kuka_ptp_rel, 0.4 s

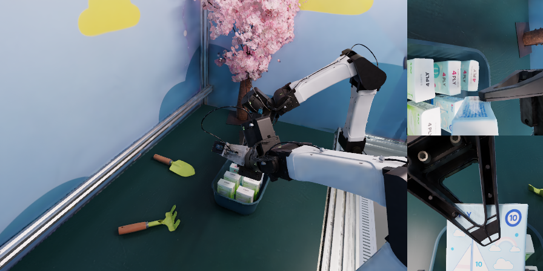R joints 25 97 64 -16 -56 -43, 306 -13 161, -1 90 -43, 100 0 -3, 68. L joints -34 83 57 -13 17 -55, 312 29 175, 45 -66 -60, 0 -68 74, 18. Camera 157 611 651, 38 -74 -56, -89 -46 0

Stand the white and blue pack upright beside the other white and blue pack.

R: PTP_REL {A1 -11.94, A2 -10.42, A3 -1.67, A4 -19.86, A5 5.79, A6 -6.60}
R: GRIP(68.5)
L: PTP_REL {A1 -4.81, A2 3.57, A3 6.25, A4 -8.72, A5 -8.90, A6 0.80}
L: GRIP(15.8)
